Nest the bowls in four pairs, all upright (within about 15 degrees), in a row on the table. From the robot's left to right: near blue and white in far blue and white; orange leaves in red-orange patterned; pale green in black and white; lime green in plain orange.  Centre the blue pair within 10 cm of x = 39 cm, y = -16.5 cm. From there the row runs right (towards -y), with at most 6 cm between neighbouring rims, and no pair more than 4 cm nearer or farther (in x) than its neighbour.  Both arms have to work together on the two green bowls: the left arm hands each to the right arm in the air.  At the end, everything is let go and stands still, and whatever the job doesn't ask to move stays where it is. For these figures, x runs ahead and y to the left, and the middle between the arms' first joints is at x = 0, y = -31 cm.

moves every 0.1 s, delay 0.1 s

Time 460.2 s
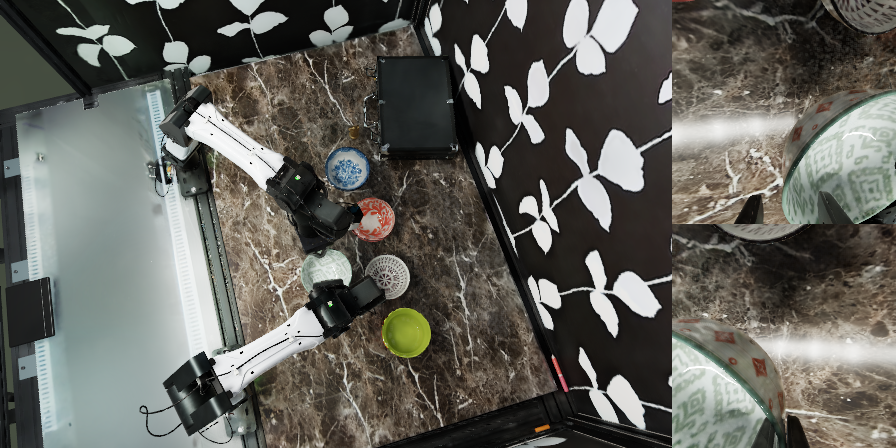C574 R500756284494595529517530406005 L494749311514594468535465413033

R522486502499514500496 L468492554502500503500
R535479502499521500496 L463503560502501504500
R552485502498529500496 L469506548502502504500
R561497499497534501496 L477505535501502503500
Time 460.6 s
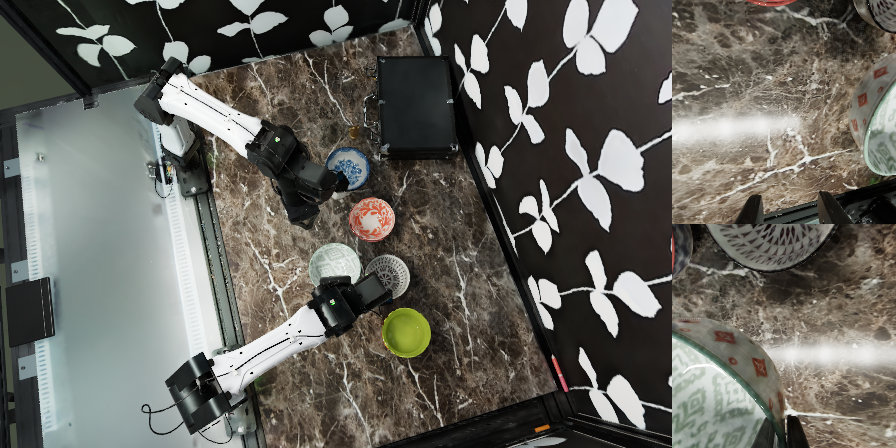C574 R506750286499595532506532406005 L485743328515594469537466414033

R559513496496535502496 L488503515500503501500
R556520496497533502496 L492506506501502502500
R545518497498526500496 L495506502
R538513498498520498496 L497505502
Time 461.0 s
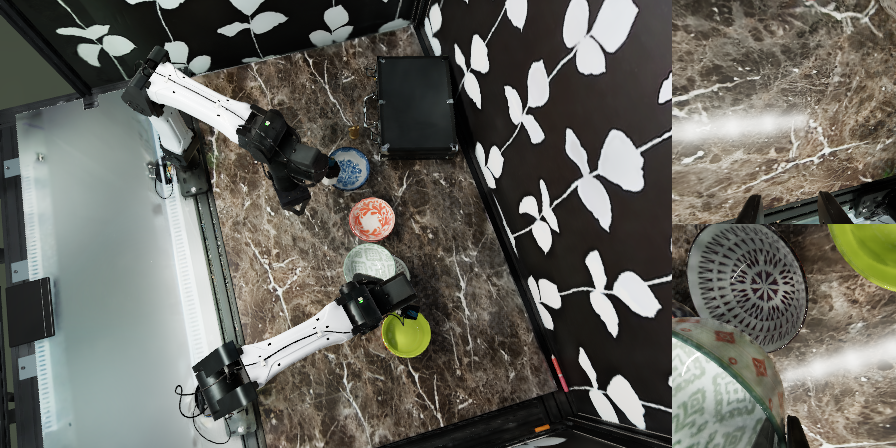C574 R521753286505595530474530408005 L482743333515594469536466413033

R527506499498513496496 L497505502
R520502499498508496496 L497505502
R516501498498505496496 L497505502
R514502497498503497496 L497505502
